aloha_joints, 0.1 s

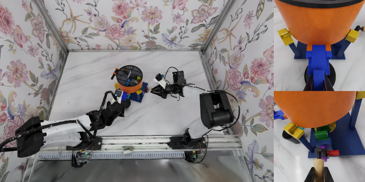R joints 10 91 43 -7 -54 -32, 303 -108 101, 18 86 -48, 91 -34 -25, 14. L joints -63 61 25 -1 -36 -24, 219 88 125, 81 -30 -50, -35 -94 0, 14. Camera -159 4 903, 50 -1 -87, -1 -100 0
[-1.107, 1.069, 0.434, -0.023, -0.626, -0.425, 0.15, 0.182, 1.588, 0.751, -0.114, -0.936, -0.566, 0.15]

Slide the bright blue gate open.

[-1.144, 1.019, 0.421, -0.065, -0.652, -0.460, 0.12, 0.182, 1.588, 0.751, -0.114, -0.936, -0.566, 0.00]
